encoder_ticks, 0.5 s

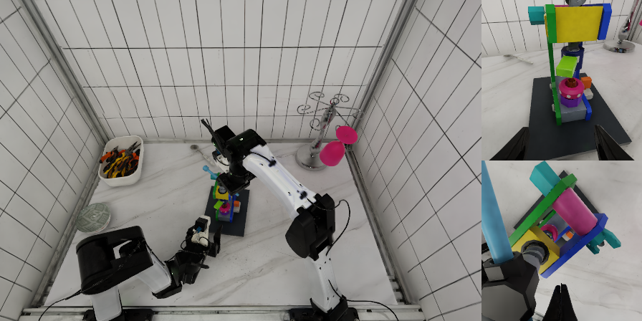R joints 37 120 126 -87 0 0, 341 -46 206, 14 10 -98, 61 -79 1, 0. L joints -62 107 20 70 -44 -10, 271 41 85, 93 -29 -21, -30 -95 0, 62. Camera -126 -65 893, 65 0 -76, 0 -100 -1
2468,3408,3478,1062,2051,2046,0,1346,3264,2278,2849,1551,1930,62

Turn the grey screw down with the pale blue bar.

2578,3457,3568,1051,2047,2049,0,1346,3264,2278,2849,1551,1930,64
